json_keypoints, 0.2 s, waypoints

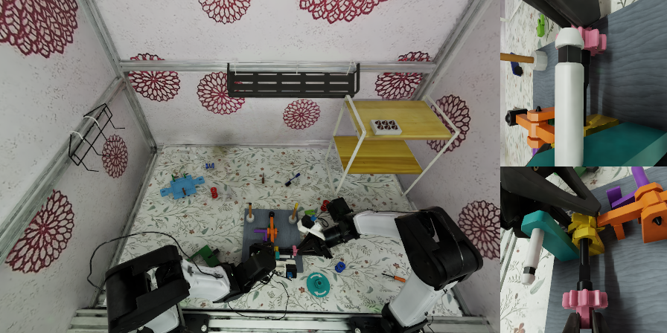R 220 -84 50, -21 84 -50, 92 -2 -40, 12. L 217 21 51, 67 -45 -58, -65 2 -76, 39. Camera -74 76 833, 65 2 -76, 2 -100 -1
{"right": {"points": [244.7, -184.3, 110.8, 205.0, -83.5, 56.7, 234.5, -84.0, 43.7]}, "left": {"points": [135.6, 75.3, 121.4, 197.5, 21.7, 29.0, 235.5, 20.6, 73.7]}}

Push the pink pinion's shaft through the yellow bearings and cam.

{"right": {"points": [246.1, -171.2, 109.6, 212.2, -70.3, 53.3, 230.6, -70.4, 45.5]}, "left": {"points": [136.1, 74.9, 121.2, 210.7, 21.2, 43.5, 223.7, 21.1, 58.6]}}
